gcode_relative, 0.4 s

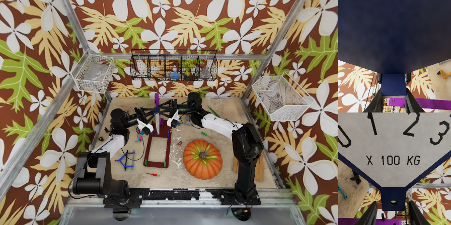R 377 111 292, 5 100 -6, 7 5 100, 45. L 357 150 291, 43 -90 2, -7 -6 -100, 30. Camera -118 66 881, 63 0 -78, 0 -100 0

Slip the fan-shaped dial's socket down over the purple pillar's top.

T1 G91 G1 X0.1 Y0.5 Z-0.6 A0.0 B0.0 C0.0 S0.3
T2 G91 G1 X0.0 Y0.0 Z0.0 A0.0 B0.0 C0.0 S42.9
